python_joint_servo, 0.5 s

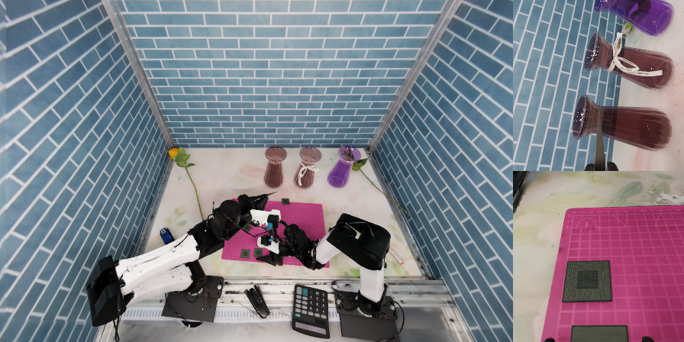R joints 57 113 30 52 -30 -16, 145 80 15, -3 89 -45, 100 2 -2, 50. L joints -49 50 31 9 -12 67, 249 75 260, 79 -58 -18, -34 -18 -92, 6. Camera -149 59 887, 63 7 -77, 10 -99 0
right.servo_j([1.002, 1.976, 0.532, 0.901, -0.521, -0.281])
right.gripper.move(0.050)
left.servo_j([-0.854, 0.871, 0.542, 0.150, -0.217, 1.167])
left.gripper.move(0.006)

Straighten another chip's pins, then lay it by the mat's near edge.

right.servo_j([0.942, 1.789, 0.460, 0.785, -0.440, -0.236])
right.gripper.move(0.051)
left.servo_j([-0.852, 0.873, 0.538, 0.148, -0.212, 1.167])
left.gripper.move(0.000)
